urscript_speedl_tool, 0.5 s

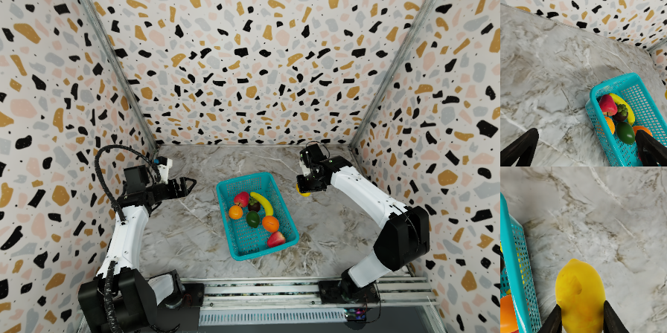R 233 693 477, -3 93 36, 99 -2 13, 37. L -235 636 448, 47 54 70, 85 -49 -19, 94. Camera 857, 1 76 64, 100 -2 0

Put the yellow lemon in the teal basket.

speedl(in_tool([-0.127, -0.213, -0.052, -0.02, -0.02, -0.13]), a=5) # right
rq_move(167) # right
speedl(in_tool([0.000, 0.000, 0.000, 0.00, 0.00, 0.00]), a=5) # left
rq_move(0) # left
